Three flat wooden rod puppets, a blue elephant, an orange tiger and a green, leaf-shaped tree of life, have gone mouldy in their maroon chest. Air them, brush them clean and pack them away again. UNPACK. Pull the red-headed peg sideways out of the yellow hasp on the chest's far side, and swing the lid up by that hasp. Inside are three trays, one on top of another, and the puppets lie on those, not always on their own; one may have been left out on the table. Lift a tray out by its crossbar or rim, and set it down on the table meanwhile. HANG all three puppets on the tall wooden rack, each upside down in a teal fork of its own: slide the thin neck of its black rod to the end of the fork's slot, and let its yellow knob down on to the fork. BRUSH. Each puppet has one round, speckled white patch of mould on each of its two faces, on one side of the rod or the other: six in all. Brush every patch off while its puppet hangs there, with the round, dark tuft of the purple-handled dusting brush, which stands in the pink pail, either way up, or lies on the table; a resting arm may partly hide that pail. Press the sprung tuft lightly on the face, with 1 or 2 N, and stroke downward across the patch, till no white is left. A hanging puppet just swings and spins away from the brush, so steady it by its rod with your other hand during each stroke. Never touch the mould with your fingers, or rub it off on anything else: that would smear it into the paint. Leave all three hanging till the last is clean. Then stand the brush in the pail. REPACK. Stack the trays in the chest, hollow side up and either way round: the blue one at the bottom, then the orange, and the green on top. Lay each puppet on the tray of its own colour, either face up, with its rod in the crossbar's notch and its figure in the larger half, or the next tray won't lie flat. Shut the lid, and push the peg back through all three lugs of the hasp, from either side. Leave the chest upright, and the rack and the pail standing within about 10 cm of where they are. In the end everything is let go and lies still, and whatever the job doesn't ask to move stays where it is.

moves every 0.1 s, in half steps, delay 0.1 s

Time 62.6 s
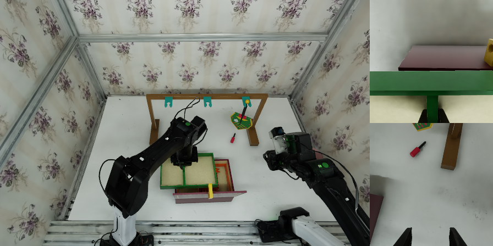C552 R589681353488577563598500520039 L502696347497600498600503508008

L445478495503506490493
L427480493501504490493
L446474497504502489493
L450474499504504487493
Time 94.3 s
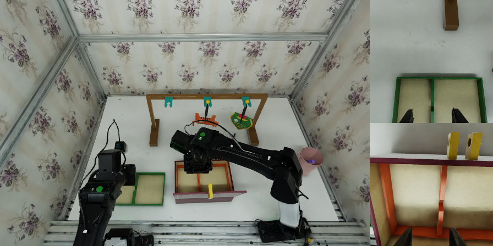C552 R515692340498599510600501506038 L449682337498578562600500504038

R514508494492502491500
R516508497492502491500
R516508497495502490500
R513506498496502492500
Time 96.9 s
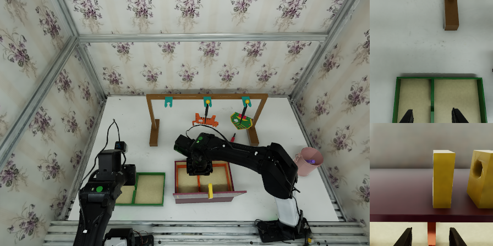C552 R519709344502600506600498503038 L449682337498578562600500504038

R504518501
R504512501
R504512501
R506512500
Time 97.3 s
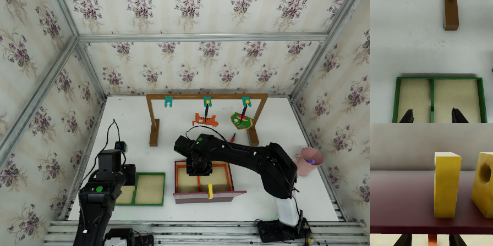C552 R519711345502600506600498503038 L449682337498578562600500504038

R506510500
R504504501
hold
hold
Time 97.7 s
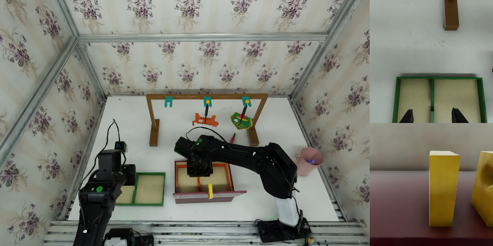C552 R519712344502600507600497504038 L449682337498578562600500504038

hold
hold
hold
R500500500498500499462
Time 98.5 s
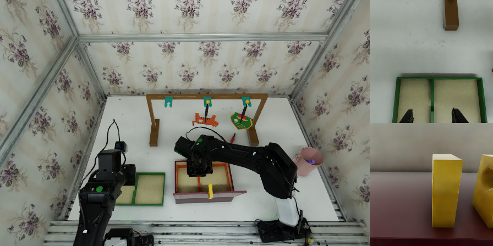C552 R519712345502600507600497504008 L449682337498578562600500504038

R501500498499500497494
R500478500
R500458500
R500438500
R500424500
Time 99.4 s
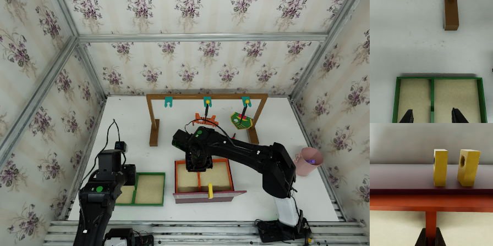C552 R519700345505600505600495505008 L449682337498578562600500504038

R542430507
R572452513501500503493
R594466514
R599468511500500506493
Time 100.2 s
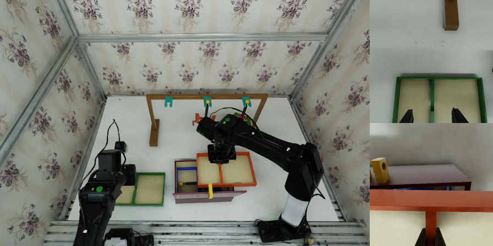C552 R542692349507600503600493501008 L449682337498578562600500504038

R552486502504494514493
R573488501502496513493
R552482502504496514493
R546480502506496514493
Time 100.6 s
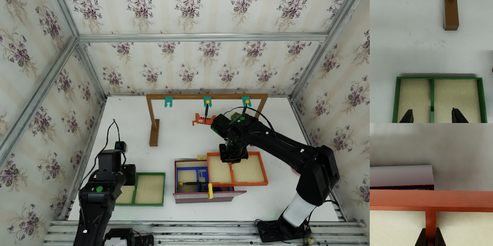C552 R553692350506600502600494501008 L449682337498578562600500504038

R550486501506494514493
R570492497505496512493
R550488501506496513493
R547492498509494511493
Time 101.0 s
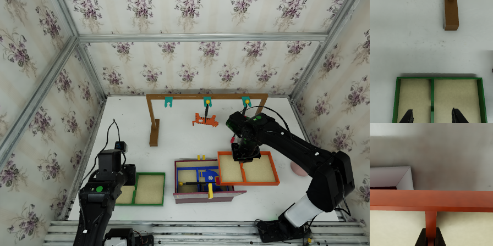C552 R564692351504600501600496499008 L449682337498578562600500504038

R551500493507492511493
R569506489507494511493
R547498496507496511493
R534512492510492509493
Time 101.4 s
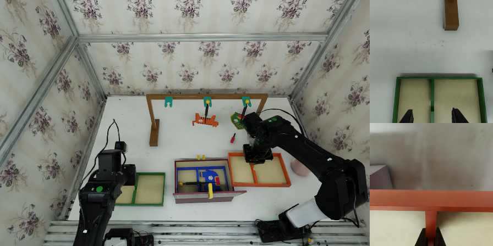C552 R576693350502600501600498499008 L449682337498578562600500504038

R532530487508492509493
R543546476508494507493
R534556479511496506493
R513560485513496504493
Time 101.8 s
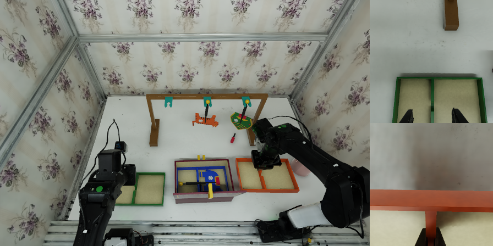C552 R584700346502600499600498499008 L449682337498578562600500504038

R501560492514496502493
R494540504516498503493
R492532512518498504493
R489528515517498506493
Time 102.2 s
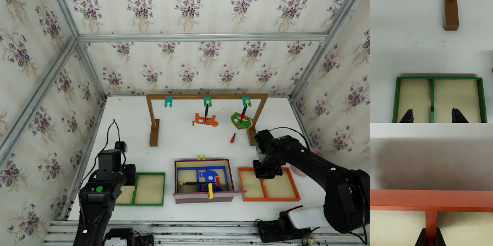C552 R587710341504600499600496500008 L449682337498578562600500504038

R489530509515498505493
R489526507513500504493
R489514509511500504493
R488510511511500504493
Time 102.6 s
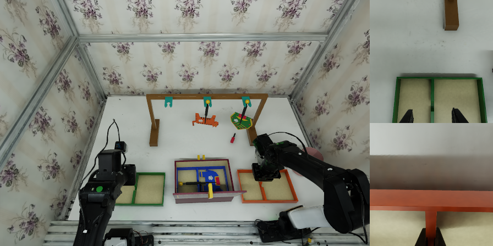C552 R587715341504600501600496501008 L449682337498578562600500504038

R488512511509500505493
R490516505507500504493
R491518503505500504493
R491518503507500504493
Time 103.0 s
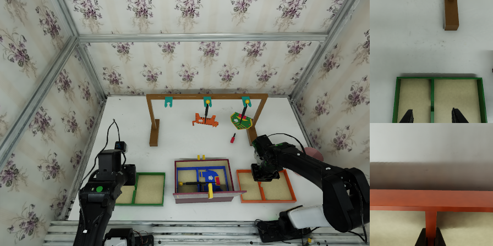C552 R586718342503600503600497501008 L449682337498578562600500504038

R490516505507500504493
R490510505507500504493
R490504505507500504493
R490502505505500504493
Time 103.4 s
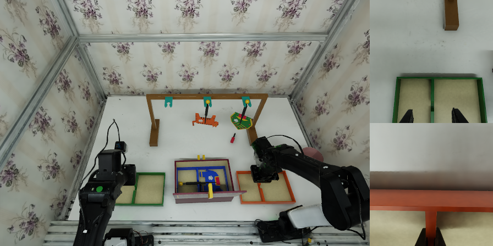C552 R587720342503600503600497501008 L449682337498578562600500504038

R491500503505500504493
R491500501
R491500501
R492500499
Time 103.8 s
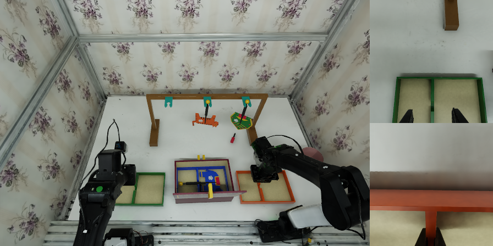C552 R586720342503600504600497501008 L449682337498578562600500504038

R494500500
R496498499
hold
hold
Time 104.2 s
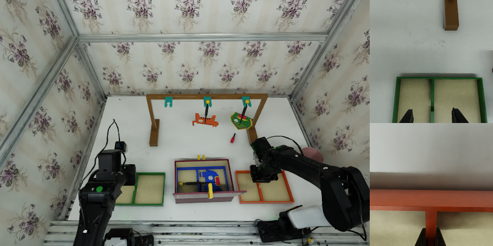C552 R586720342503600505600497501008 L449682337498578562600500504038

hold
hold
hold
hold
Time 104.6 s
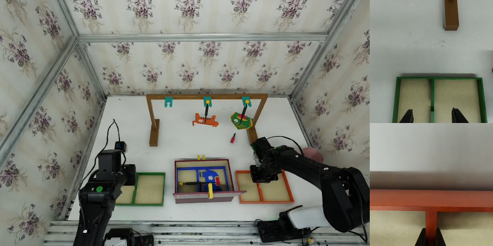C552 R586720342502600506600498501008 L449682337498578562600500504038

hold
R499500502500500500532
R499500502500500500532
R499500502500500500523
hold
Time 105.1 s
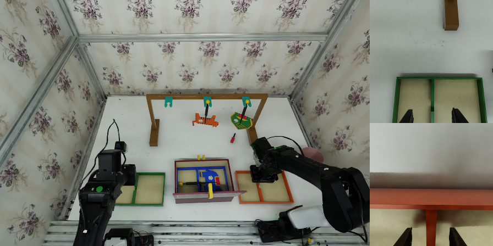C552 R586720342502600506600498501039 L449682337498578562600500504038

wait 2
R495460503500496500500
R489422501500492500500
R472412503503476503500
R459426495501462504500
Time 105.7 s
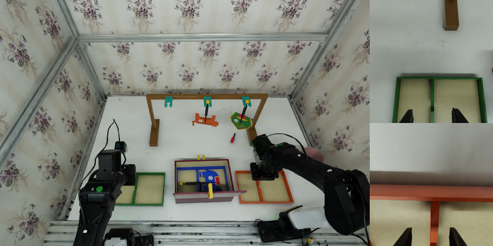C552 R585716343502600506600498502039 L449682337498578562600500504038

R454452481495452503500
R452460478493446502500
R450458486497444503500
R449456490499444504500
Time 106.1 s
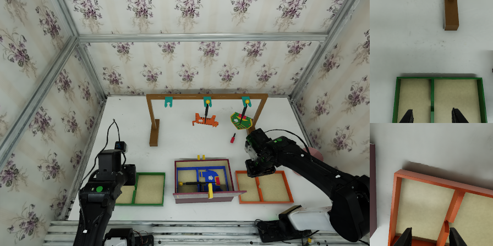C552 R576704344496599510597501525039 L449682337498578562600500504038

R446460491499444504500
R444464490499444502500
R442470490499444502500
R440474491499442502500
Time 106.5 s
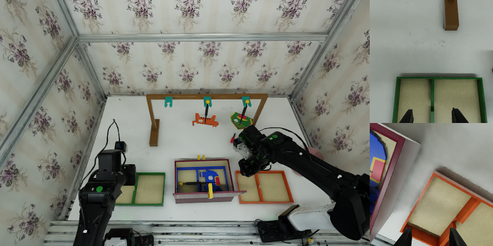C552 R567697343491599510586503551039 L449682337498578562600500504038

R437480492499442502500
R434484496501442503500
R433490493501444503500
R430492494501444503500
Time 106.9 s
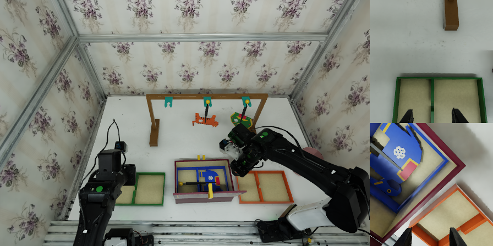C552 R557694342487599508568503573039 L449682337498578562600500504038

R427496493503444503500
R424498494503442503500
R424502494505442504500
R421502498504442506500
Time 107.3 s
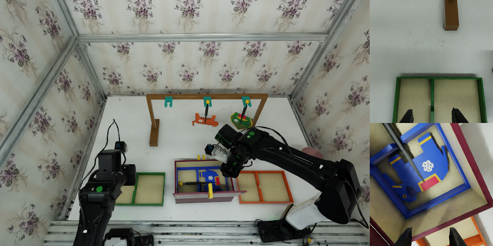C552 R546693341485599505545502589039 L449682337498578562600500504038

R425508499504446506500
R431510499504450506500
R439512499504458506500
R449512500503464505500
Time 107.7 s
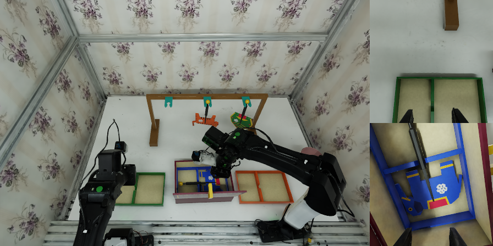C552 R535695340483598503521501598039 L449682337498578562600500504038

R455510502503470505500
R463510503503476505500
R466510502501480504500
R470508503501482504500
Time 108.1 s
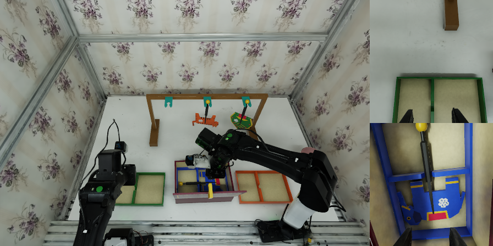C552 R530696340482598502508500600039 L449682337498578562600500504038

R470508503501482504500
R470508501501482504500
R473508500499484504500
R477506501499488504500
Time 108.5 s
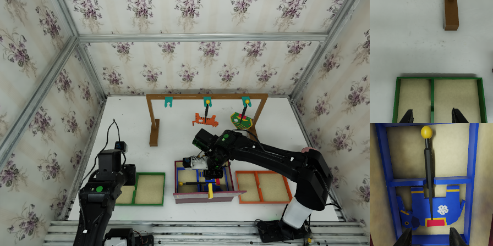C552 R527697340481598501501499600039 L449682337498578562600500504038

R482504503499492502500
R487504502499494502500
R487504502
R489504501
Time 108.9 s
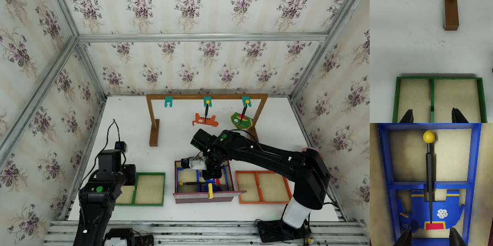C552 R526697340481598501498499600039 L449682337498578562600500504038

R489504503
R491504501
R494502500
hold
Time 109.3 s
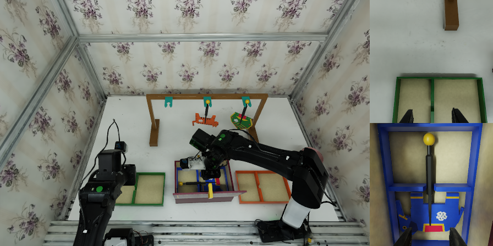C552 R525698340481598500497499600039 L449682337498578562600500504038

hold
hold
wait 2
R480522498501500504500
R461546496503500509500
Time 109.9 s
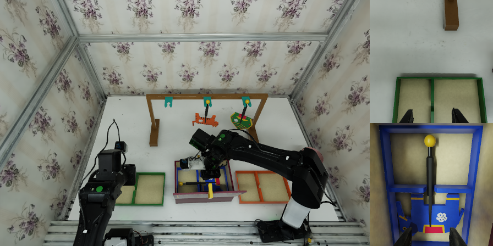C552 R524698340480598500496499600039 L449682337498578562600500504038

R454558493503500511500
R456568492501500509500
R458562499501502511500
R461554502503504511500
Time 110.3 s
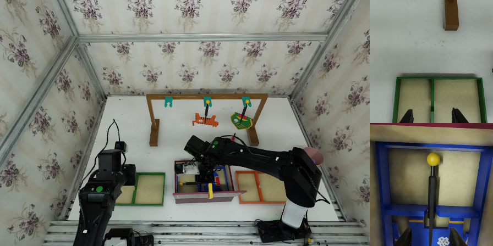C552 R517706339475597500493498600039 L449682337498578562600500504038

R475540500501504509500
R481536500500506506500
R487534500501506504500
R494538500
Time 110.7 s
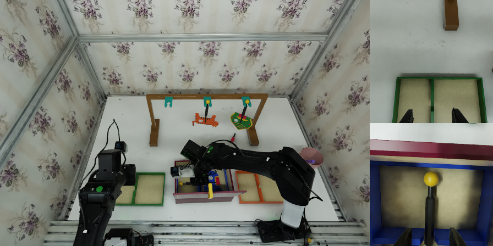C552 R512712339471596502493496600039 L449682337498578562600500504038

R501532498
R501528498
R503526499
R503530497
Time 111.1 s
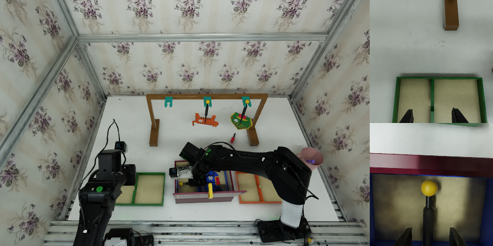C552 R511715339469595502493496600039 L449682337498578562600500504038

R505532497497504495500
R507532498497504495500
R507524498
R507516498
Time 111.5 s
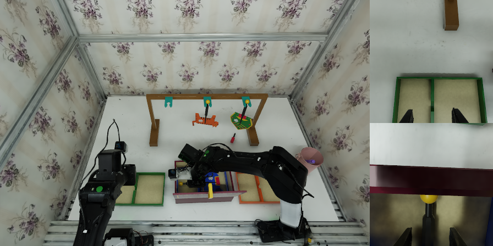C552 R510718339470595502493496600039 L449682337498578562600500504038

R509512497
R509512497
R511512497
R511512497
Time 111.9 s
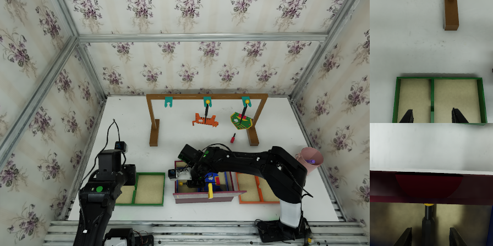C552 R510718339470595502494496600039 L449682337498578562600500504038

R509508499
R504504501
hold
hold
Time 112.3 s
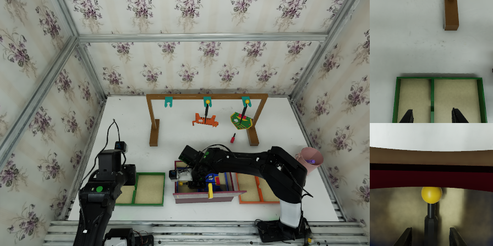C552 R511719339471596501495497600039 L449682337498578562600500504038

R501500503500500500462
R501500503500500500462
R502500501500500500484
R502500501500500500490
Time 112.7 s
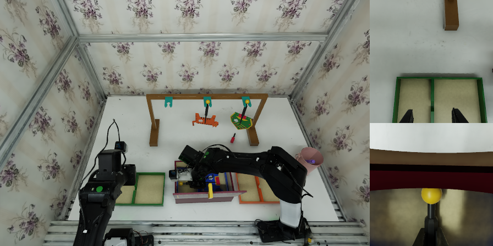C552 R511719339471596501495497600011 L449682337498578562600500504038

R502500501500500500490
R502500501500500500490
R500470500
R500440500
R500410500
R495384503
R497370501
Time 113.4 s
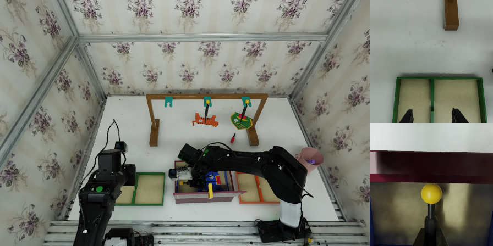C552 R511715339473596500495498600012 L449682337498578562600500504038

R503370499
R503374505506504508490
R502376513510510514490
R496384526518518523490
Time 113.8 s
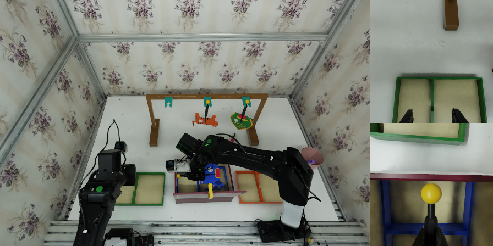C552 R509699340470595502495496600012 L449682337498578562600500504038

R489390541522524530490
R481400553526530538490
R473404565528532543490
R472412569530532545490
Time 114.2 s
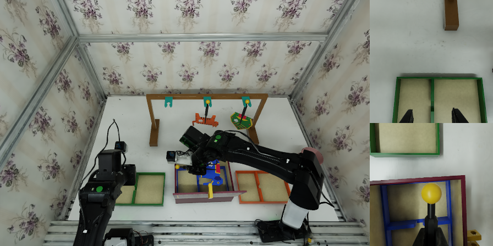C552 R507687344460591514506487599012 L449682337498578562600500504038

R470416568529532547490
R467416569530532550490
R465412571531532552490
R465406571533532555490
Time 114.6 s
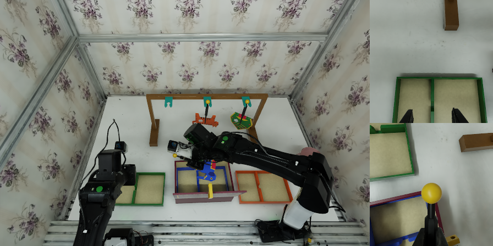C552 R504682351449581529522479595012 L449682337498578562600500504038

R464402572535532555490
R465398571536534558490
R465394571536534558490
R467394569536534558490
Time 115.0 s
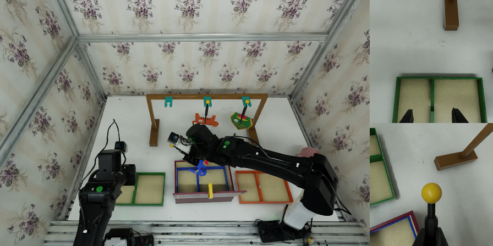C552 R500678359441567546539473588012 L449682337498578562600500504038

R468390565537532560490
R469396564537532560490
R472404560535532560490
R472412560535532560490
